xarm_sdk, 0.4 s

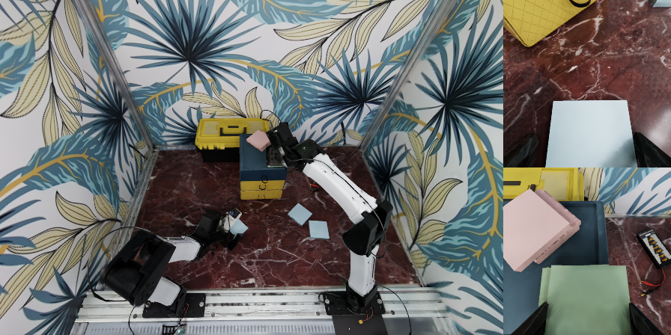R 448 -64 263, 68 -1 -73, 1 -100 2, 73. L 269 117 13, 51 -52 -68, -72 -70 0, 93. Camera -101 67 882, 62 -3 -78, -2 -100 2
right.set_servo_cartesian([447.7, -63.8, 263.0, 178.1, -43.2, 1.8])
right.set_gripper_position(661)
left.set_servo_cartesian([269.0, 117.5, 13.4, -179.7, -47.1, -45.9])
left.set_gripper_position(844)

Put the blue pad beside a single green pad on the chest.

right.set_servo_cartesian([447.2, -58.8, 259.4, 179.1, -42.5, 2.1])
right.set_gripper_position(850)
left.set_servo_cartesian([266.7, 117.9, 8.5, -180.3, -46.2, -44.8])
left.set_gripper_position(601)
